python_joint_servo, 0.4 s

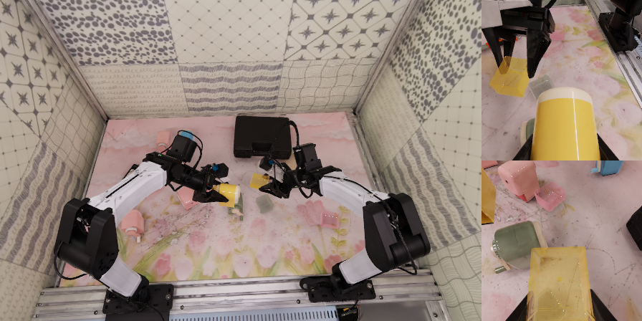R joints 17 89 50 -15 -39 -42, 318 -97 118, 24 73 -63, 95 -32 -1, 46. L joints -26 95 69 -43 51 63, 261 36 175, -15 -81 -57, -99 16 3, 47. Camera -100 9 906, 55 -3 -84, -5 -100 0
right.servo_j([0.295, 1.559, 0.881, -0.270, -0.685, -0.733])
right.gripper.move(0.046)
left.servo_j([-0.449, 1.654, 1.202, -0.756, 0.895, 1.095])
left.gripper.move(0.047)

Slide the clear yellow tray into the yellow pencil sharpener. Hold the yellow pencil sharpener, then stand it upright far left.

right.servo_j([0.293, 1.612, 0.971, -0.381, -0.765, -0.821])
right.gripper.move(0.027)
left.servo_j([-0.414, 1.670, 1.261, -0.671, 0.891, 0.973])
left.gripper.move(0.029)
